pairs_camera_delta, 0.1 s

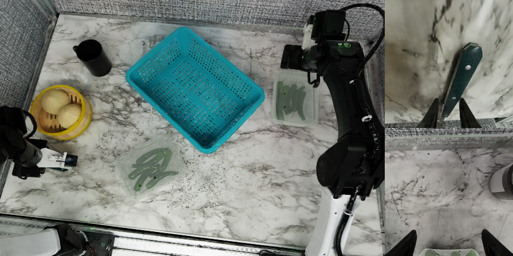R 331 -213 776, 7 -22 97, 99 13 -4, 80. L -455 108 743, -22 33 92, -3 94 -34, 27. Camera 756, 0 -29 -96

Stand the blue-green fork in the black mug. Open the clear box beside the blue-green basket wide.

R: position x=+0 y=+8 z=+12 rotation rx=-0.4 ry=+0.1 rz=+0.5 grip=-1 | L: position x=+0 y=-1 z=-3 rotation rx=+0.5 ry=-0.2 rz=+0.2 grip=-24
